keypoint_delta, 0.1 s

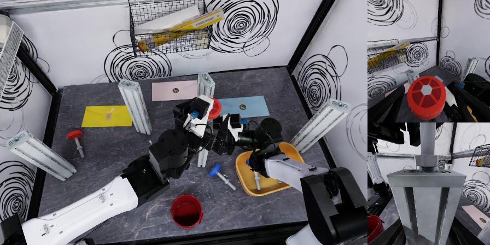R 56 629 321, -99 -4 11, 11 -1 99, 61. L 61 487 316, 53 4 85, 85 3 -53, 92. Camera 865, -1 87 50, 100 1 0

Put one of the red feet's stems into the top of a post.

R500503499502500519496502476 L518495490451487559415496499
